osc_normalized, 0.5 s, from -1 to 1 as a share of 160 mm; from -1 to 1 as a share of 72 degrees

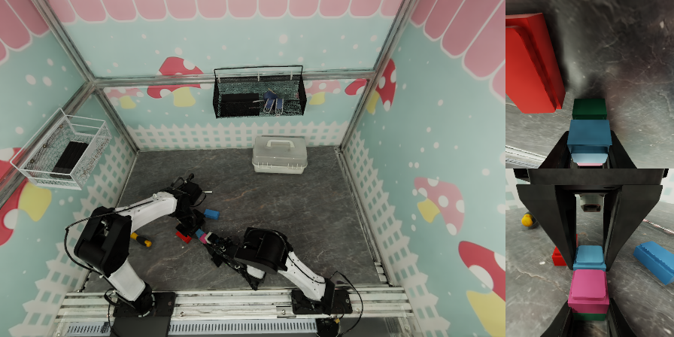R 214 108 18, 57 79 -24, 81 -59 0, 31. L 244 148 42, -13 -20 -97, 79 -61 2, 31. Camera -100 -79 898, 62 0 -79, -1 -100 -1

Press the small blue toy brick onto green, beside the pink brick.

[0.000, 0.000, 0.000, 0.000, 0.000, 0.000, 1.00, 0.003, 0.001, 0.006, 0.000, 0.000, 0.000, 1.00]
